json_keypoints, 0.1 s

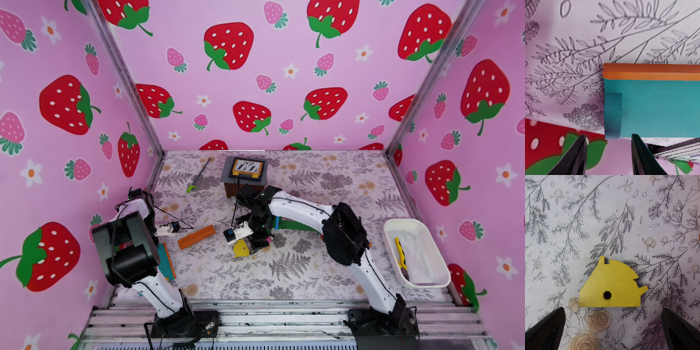R 253 123 53, -21 38 -90, 87 50 1, 92. L 241 492 39, -16 31 -94, -87 -48 -1, 41. Camera -122 61 885, 64 0 -77, -1 -100 -1
{"right": {"points": [277.9, 76.9, 160.8, 204.1, 94.8, 52.4, 301.0, 150.6, 53.3]}, "left": {"points": [260.2, 455.4, 151.9, 214.3, 477.6, 39.1, 267.4, 507.0, 39.6]}}

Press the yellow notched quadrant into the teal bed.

{"right": {"points": [274.0, 80.2, 144.4, 199.2, 97.3, 36.3, 297.4, 152.4, 35.7]}, "left": {"points": [257.4, 454.4, 137.2, 211.5, 475.9, 24.4, 264.1, 504.8, 24.4]}}
